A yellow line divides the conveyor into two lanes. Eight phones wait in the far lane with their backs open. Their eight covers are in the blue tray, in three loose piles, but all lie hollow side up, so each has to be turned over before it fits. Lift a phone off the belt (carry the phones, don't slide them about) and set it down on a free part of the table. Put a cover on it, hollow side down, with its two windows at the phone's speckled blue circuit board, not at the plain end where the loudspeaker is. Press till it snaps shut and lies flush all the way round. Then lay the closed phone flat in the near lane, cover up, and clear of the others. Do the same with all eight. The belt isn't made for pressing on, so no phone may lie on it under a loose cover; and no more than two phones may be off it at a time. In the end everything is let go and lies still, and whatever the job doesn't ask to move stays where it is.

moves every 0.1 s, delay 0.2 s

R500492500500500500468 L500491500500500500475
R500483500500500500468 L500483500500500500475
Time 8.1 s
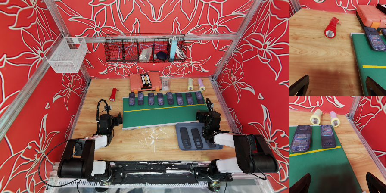C552 R600696366526541587596481480094 L436700363497548588599492508094

R494476494500500500482 L504469503501500500486
R488469489 L509456507
R486478485495500502500 L521462512500500500500
R487491483486500503500 L530476512496500500500
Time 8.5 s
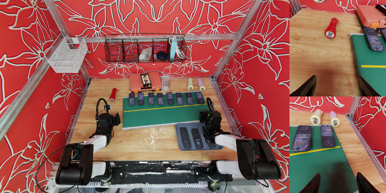C552 R598691364525541588596481481062 L437694363497547588599492507069

R486502477479501504500 L535494512492499500500
R482509469474501505500 L534503512491497501500
R478514461472500505500 L532505514491496501500
R478515457472501505500 L532502515493495501500
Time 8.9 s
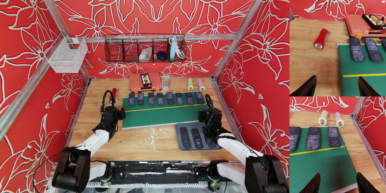C552 R592687360520553583598483487062 L450688368501550587600493503069

R479514455472502504500 L532497517495495500500
R479513454473502504500 L533497517496495500500
R480510454474503504500 L533498517495495500500
R481509454475503504500 L534499516495495500500
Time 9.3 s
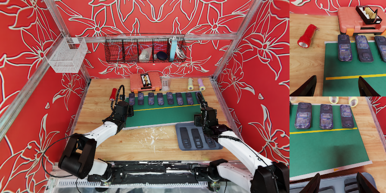C552 R582690349514573567599486496062 L463689373501556583600495503069

R479509454474502504500 L534499516495496501500
R478510455474502504500 L534499515495496501500
R477510455473501504500 L534500515495496501500
R478508455473501504500 L534501515494496501500
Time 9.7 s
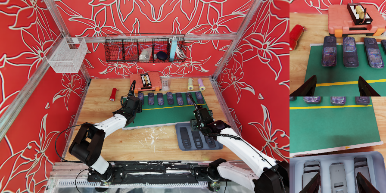C552 R575692339510585551599489499062 L475688378501560580600495503069

R480507458472501505500 L534501514494497501500
R482506461472501505500 L534502514494497502500
R485506465477501504500 L534503513494497502500
R486505468482501503500 L535503513494497502500
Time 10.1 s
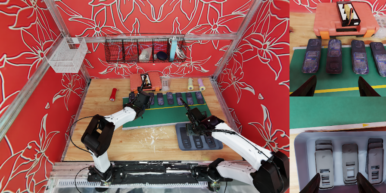C552 R566694328505597525600494504062 L489688385501564577600495503069

R488504473487501502500 L534504512493497503500
R490503478490501501500 L534505512493497503500
R493503483492501501500 L530506510492497503500
R495504486493501500500 L526509508491497503500
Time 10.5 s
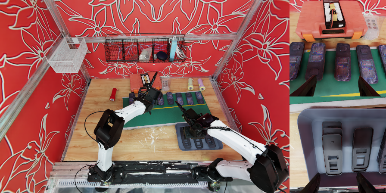C552 R562697321501599512600498505062 L503688391502567574600495502069

R497505487493501500500 L520510505492497504500
R498506488492501499500 L516511503493498504500
R499507488492500499500 L512513500493498504500
R499507488492500499500 L511512500493498503500
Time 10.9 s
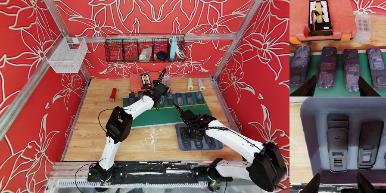C552 R559698319499600508600500505062 L513689395501571571600496503069

R499507488492500500500 L509512500494499503500
R499507487492500500500 L508511500494499503500
R500506489494500499500 L506512498494499502500
R502504490495500499500 L507511498494500502500
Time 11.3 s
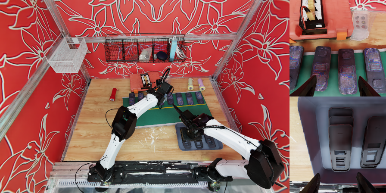C552 R558700317498600503600502505062 L516691397499574568600498503069

R503503491496500498500 L506511497494500502500
R503503492496500498500 L507510498495500501500
R504503492496500498500 L508511497495500501500
R504503492497500498500 L508511497495500501500
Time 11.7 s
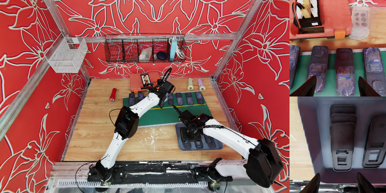C552 R558700317498600502600502505062 L518692398499576565600499503069

R504502492497500498500 L506510497496500501500
R503501493497500498500 L503508496496500501500
R502500496 L501507495497499501500
R502500498 L501505496
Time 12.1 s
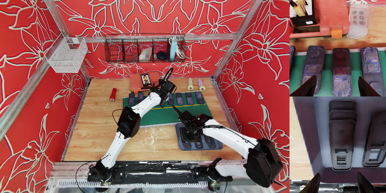C552 R558701316499600500600501505062 L520694398499577564600499503069

L501505497
L502505497
L502504498
L501503498
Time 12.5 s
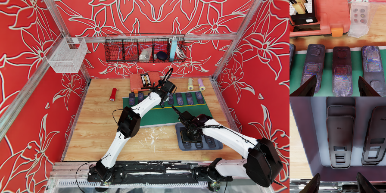C552 R559701315500600498600500505062 L520694397498578563600499504069

hold
hold
hold
hold
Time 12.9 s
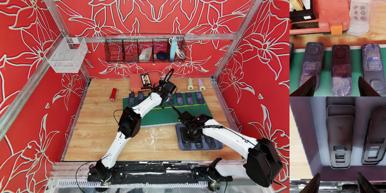C552 R559701315500600498600500505062 L520695397498578562600500504069

L500502501500500500495
L502505502501500500495
L503507502
L503510503502499500500
L504511503
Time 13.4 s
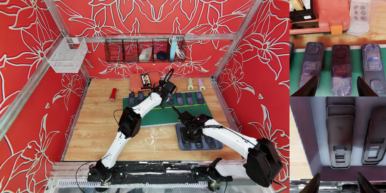C552 R559701315500600498600500505062 L520695397498578562600500504065

L504512504
L503512504503499500500
L503512504503499500500
L502510504504499500500
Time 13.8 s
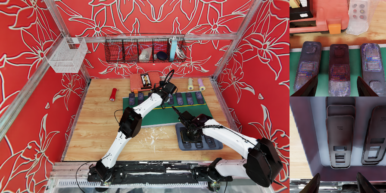C552 R559701315500600498600500505062 L522698397498578562600499504065

L503508505504498500500
L502510505504498500500
L501511505503498500500
L499512504
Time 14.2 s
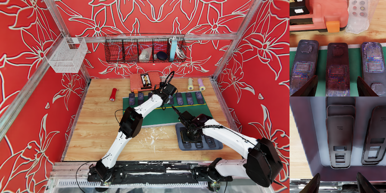C552 R559701315500600498600500505062 L523700397499578563600498504065

L499514503
L498515503
L498514503
L498514503
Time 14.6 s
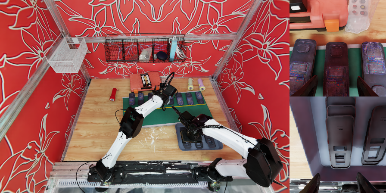C552 R559701315500600498600500505062 L523703398499577563600498505065

L498513503
L498511503
L498509503
L498506503
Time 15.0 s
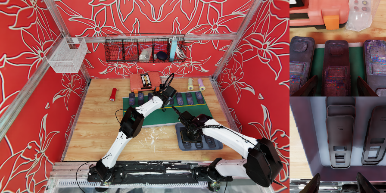C552 R559701315500600498600500505062 L523705398499577563600498505065

L498505503
L498505502
L498506502
L498505502
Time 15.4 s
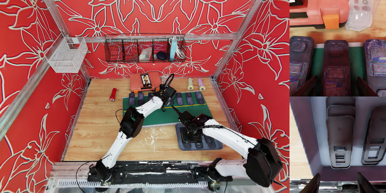C552 R559701315500600498600500505062 L523706398499577564600498505065

L498504501
hold
hold
L500498500
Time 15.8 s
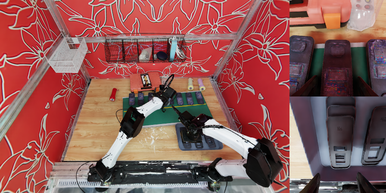C552 R559701315500600498600500505062 L522707398497576564600499506065

L500498500
hold
L500498500
L500498500
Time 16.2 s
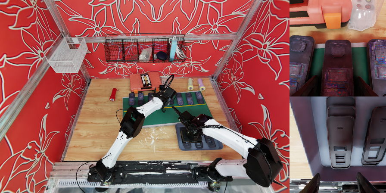C552 R559701315500600498600501505062 L522708398497576565600499506065

L500498500
L500498500
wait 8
L500498500500501500460
L500498500500501500460
L500498500500500500460
L500499499500500500460
L500499500500500500460
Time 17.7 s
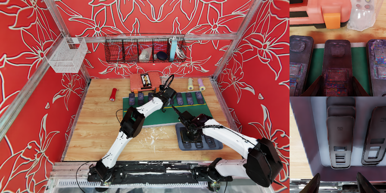C552 R559701315500600498600501505062 L523708398497576565600499506047

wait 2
L500490499
L500482499
L498468497
L498455497
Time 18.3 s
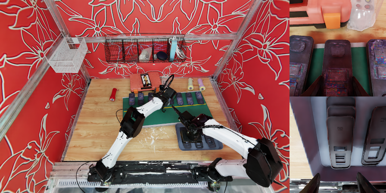C552 R559701315500600498600501505062 L522707398497576564600499506047

L490450492
L483447486503500497490
L473455479503501497490
L471466478504501497490
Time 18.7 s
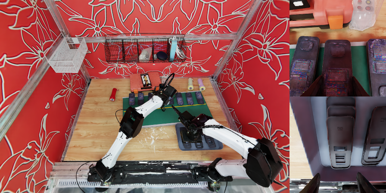C552 R559701315500600498600501505062 L519700395495578562600502506047

L470479481504501497490
L471486485504501496490
L472488486505501495490
L473487486506501494490
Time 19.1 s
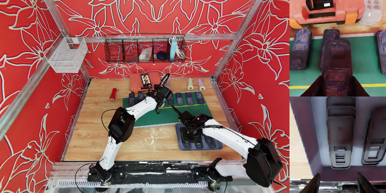C552 R559701315500600498600501505062 L508695384494579561600504505047

L475484486506502494490
L476483487507502493490
L476484487506502494490
L474487486506502494490
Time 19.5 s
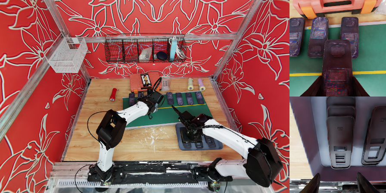C552 R559701315500600498600501505062 L496696376494579561600504505047

L474488485506502495490
L474490484505502495490
L474490485505502495490
L474490485505502495490
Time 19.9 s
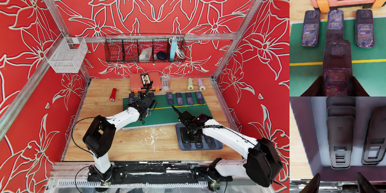C552 R559701315500600498600501505062 L486696369495579561600503504047

L473491484505502496490
L474492484505502496490
L474492484505502496490
L474493484504502496490
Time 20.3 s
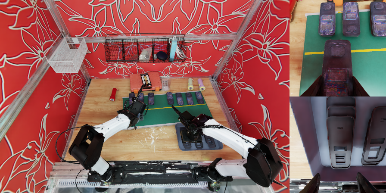C552 R559701315500600498600501505062 L473696359496578562600502505047

L473494483504503496490
L473494483504503497490
L473495482504503497490
L474496482503504497490
